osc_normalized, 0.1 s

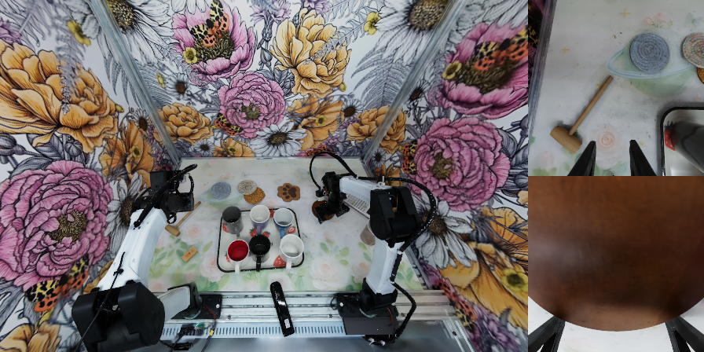R 336 -256 14, -13 -4 -99, 36 -93 0, 93. L 324 357 180, 56 4 -83, 8 -100 0, 30. Camera -65 58 794, 65 -1 -76, -1 -100 0

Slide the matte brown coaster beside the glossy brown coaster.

[0.045, 0.014, 0.003, 0.000, 0.000, 0.000, -1.00, 0.000, 0.000, 0.000, 0.000, 0.000, 0.000, 0.36]
